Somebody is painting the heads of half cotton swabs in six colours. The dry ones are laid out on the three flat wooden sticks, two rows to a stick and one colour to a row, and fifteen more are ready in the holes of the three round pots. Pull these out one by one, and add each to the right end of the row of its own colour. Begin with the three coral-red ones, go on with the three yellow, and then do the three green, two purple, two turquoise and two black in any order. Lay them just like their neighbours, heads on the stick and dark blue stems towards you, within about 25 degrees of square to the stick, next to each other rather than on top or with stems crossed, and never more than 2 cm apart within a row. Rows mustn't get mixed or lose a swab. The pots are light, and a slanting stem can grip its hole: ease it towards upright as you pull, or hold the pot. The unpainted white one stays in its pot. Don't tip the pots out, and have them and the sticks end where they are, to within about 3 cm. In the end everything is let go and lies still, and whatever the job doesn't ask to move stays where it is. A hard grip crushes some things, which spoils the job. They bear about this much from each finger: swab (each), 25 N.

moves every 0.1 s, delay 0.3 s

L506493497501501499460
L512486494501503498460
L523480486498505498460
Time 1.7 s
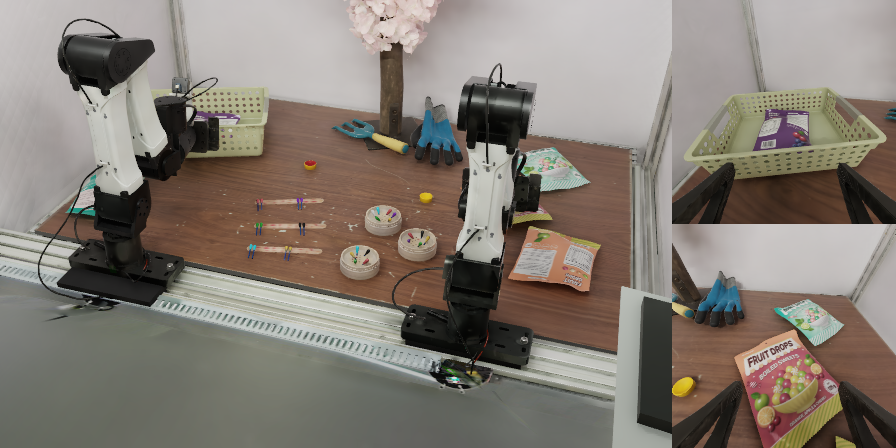C535 R580690557534532588594493467092 L423681608505516599600505494093

L531477479495507497460
L541485469486509498469
L545495464478509501488
L549508456469508506500
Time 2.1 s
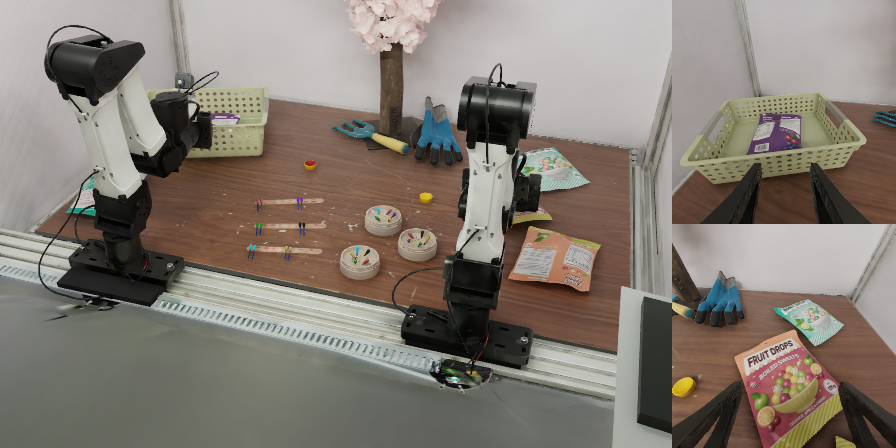C535 R580690557534532588594493467092 L428675605510514599599503489035

L547521450464507510500
L543529445462504514500
L536531442463501516500
L532527443466499517500
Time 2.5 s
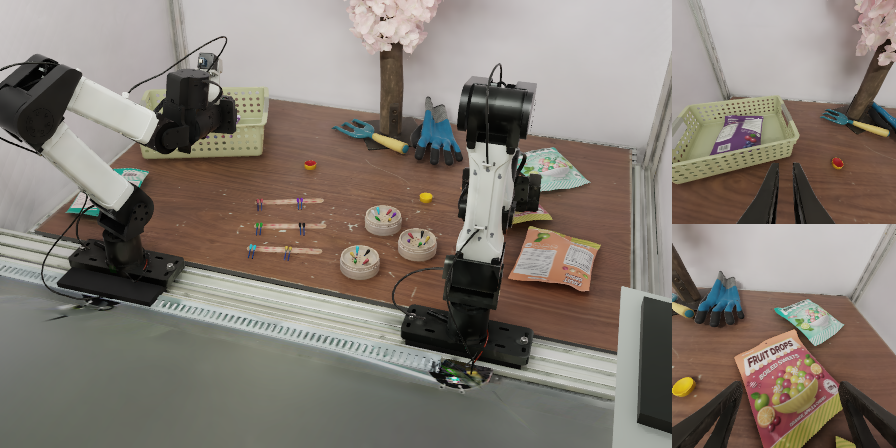C535 R580690557534532588594493467092 L448665593528524593596496472014

L530522444469497516500
L529517445473496515500
L530514445475495513500
L531512445476494512500
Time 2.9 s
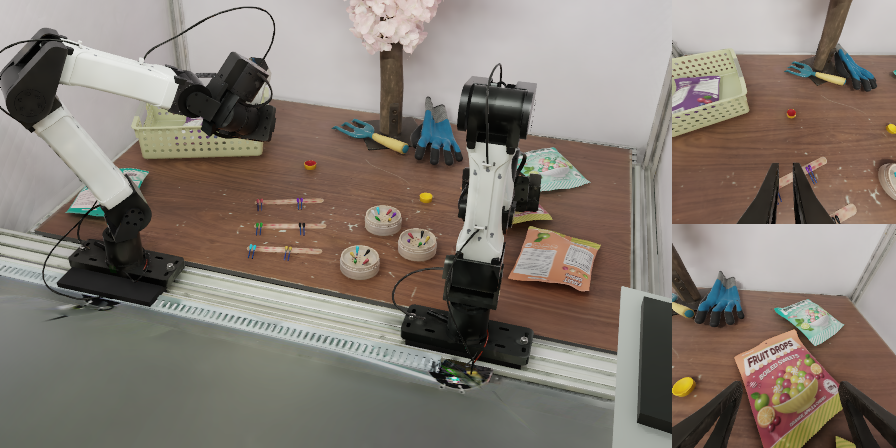C535 R580690557534532588594493467092 L470670572532561572592497461014

L533512445476494511500
L535512445477494511500
L535513445477495511500
L532513447478495512500
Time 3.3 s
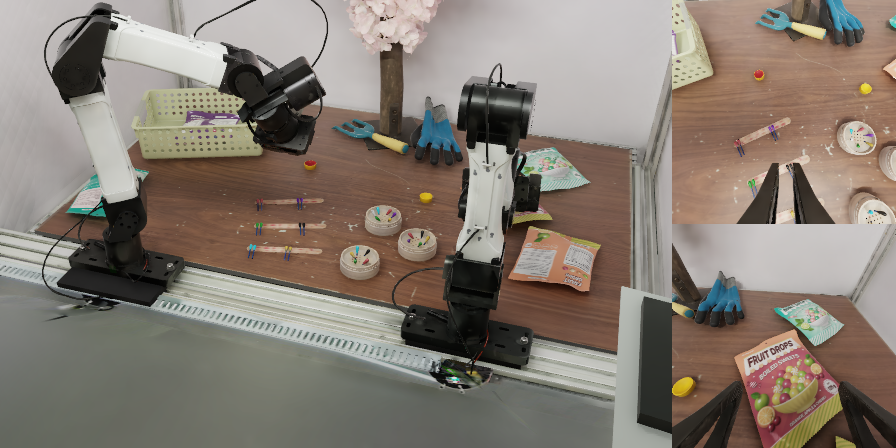C535 R580690557534532588594493467092 L486672555525579555592498461014

L528512449479495512500
L519510456482496511500
L510509463484496511500
L497507474488497511500
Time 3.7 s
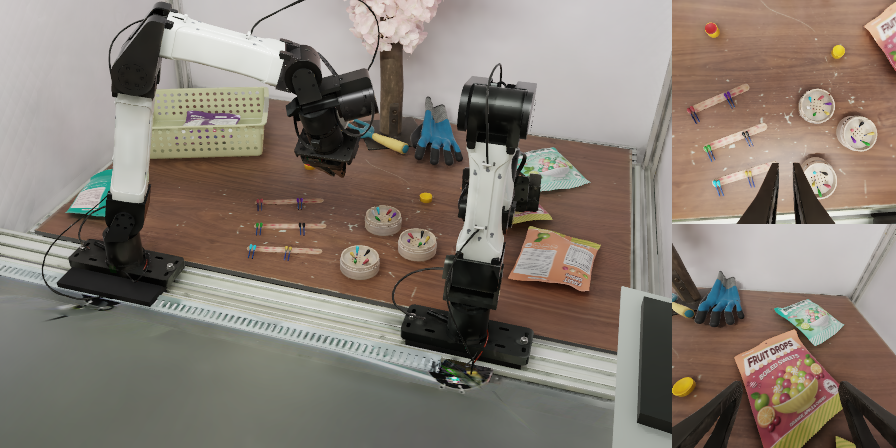C535 R580690557534532588594493467092 L501675540520590540593496463014

L492504482492497510500
L488503489495498509500
L488502493498498507500
L490502495499499506500
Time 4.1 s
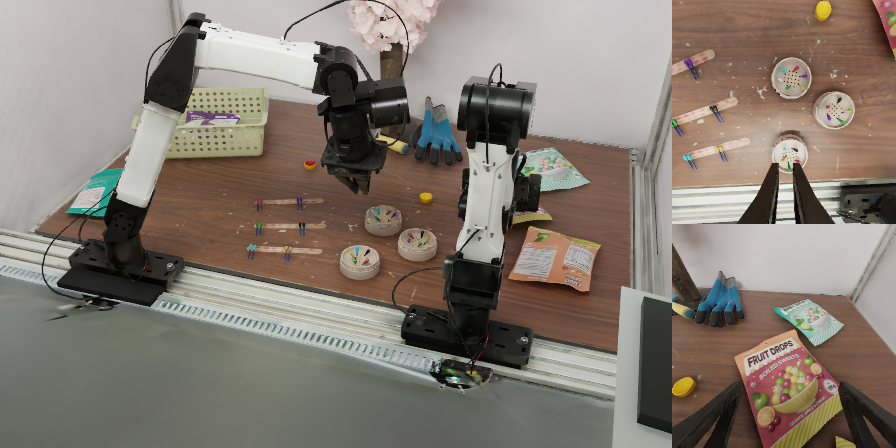C535 R580690557534532588594493467092 L509677530515595526594495465014

L491502497500499506500
L492502497500500505500
L493502497500500505500
L494502498500500504500
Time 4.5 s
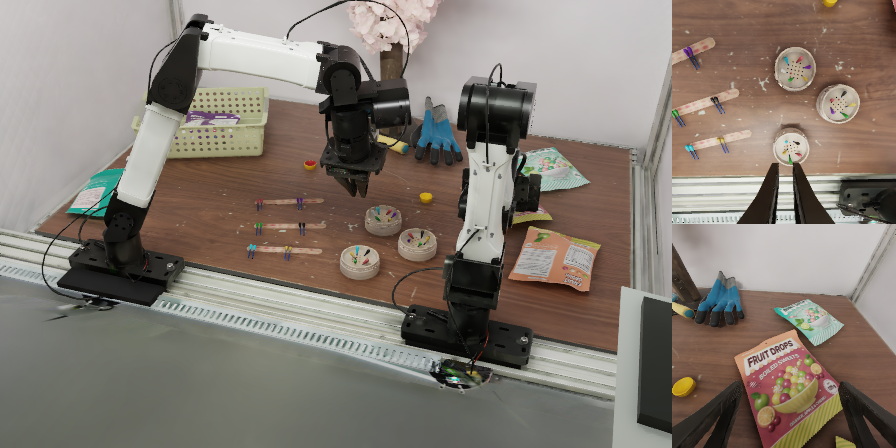C535 R580690557534532588594493467092 L508677529512596523594496467014

L496501499500500503500
L497500500
hold
hold
